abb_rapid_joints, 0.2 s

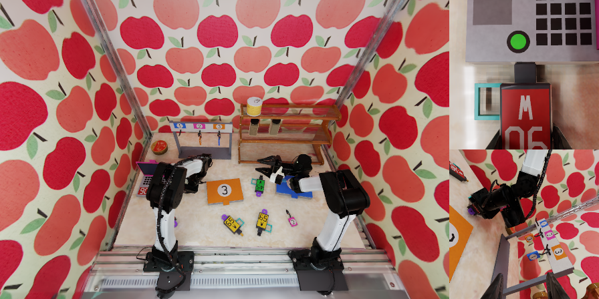R joints 9 108 43 73 -73 -55, 350 -84 198, 14 99 4, 42 -10 90, 43. L joints -18 116 73 -54 -28 -108, 333 272 16, 4 47 -88, 100 -5 1, 44. Camera -131 77 889, 64 0 -77, -1 -100 0
T_ROB_R: MoveAbsJ [8.9,107.6,42.9,73.5,-72.8,-55.5], vmax, fine, tool0;
T_ROB_R: g_MoveTo 42.7;
T_ROB_L: MoveAbsJ [-18.3,116.2,73.1,-54.3,-27.6,-107.5], vmax, fine, tool0;
T_ROB_L: g_MoveTo 44.2;

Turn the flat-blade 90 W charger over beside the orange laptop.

T_ROB_R: g_MoveTo 43.3;
T_ROB_L: MoveAbsJ [-21.7,117.9,75.9,-57.1,-26.6,-110.6], vmax, fine, tool0;
T_ROB_L: g_MoveTo 0.0;
